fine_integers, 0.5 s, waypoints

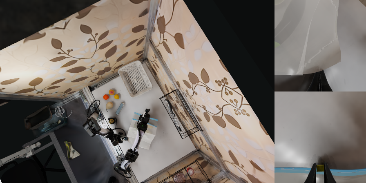R 438 26 23, 28 26 -92, 68 -74 0, 13. L 145 -90 17, 47 -61 -64, -60 -75 27, 0. Camera 421 165 1404, 5 9 -99, 87 -49 0
43755,2640,2339,-27482,-10720,-5471,1347,14515,-8954,1735,23634,-6712,9322,0

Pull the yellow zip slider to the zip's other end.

37673,8530,2697,-27790,-10241,-5535,0,14093,-8169,574,23994,-6987,9012,0
